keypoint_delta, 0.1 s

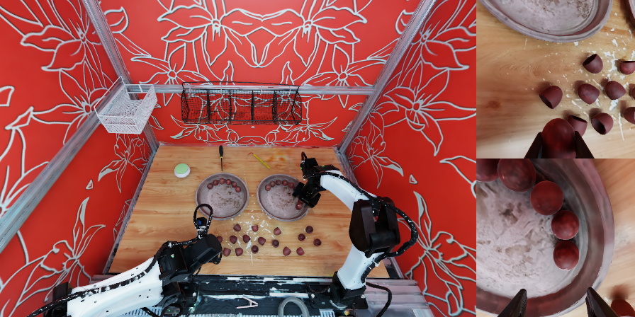R 290 793 438, -11 99 6, 81 13 -57, 51. L -93 773 243, 26 79 55, 96 -29 -4, 28. Camera 861, 0 75 66, 100 -1 0

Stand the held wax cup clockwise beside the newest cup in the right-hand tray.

R483481480461484490470502494 L509482509529490482541492499
